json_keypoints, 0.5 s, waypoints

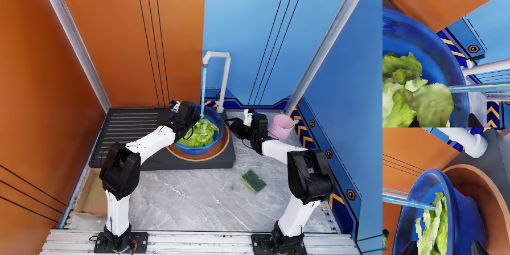R 497 -151 161, 73 57 -36, 5 -58 -82, 51. L 509 29 209, 83 -26 -50, 25 -63 73, 43. Camera -121 31 860, 65 1 -76, 1 -100 0
{"right": {"points": [408.4, -220.1, 204.5, 494.8, -130.8, 190.0, 498.2, -171.9, 131.8]}, "left": {"points": [410.1, 59.4, 268.7, 517.2, 8.8, 231.8, 501.7, 48.7, 185.8]}}

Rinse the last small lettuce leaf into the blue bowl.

{"right": {"points": [408.4, -220.1, 204.5, 494.8, -130.7, 190.0, 498.2, -172.0, 131.8]}, "left": {"points": [409.7, 59.5, 265.4, 499.2, 21.7, 188.6, 482.1, 76.1, 166.3]}}
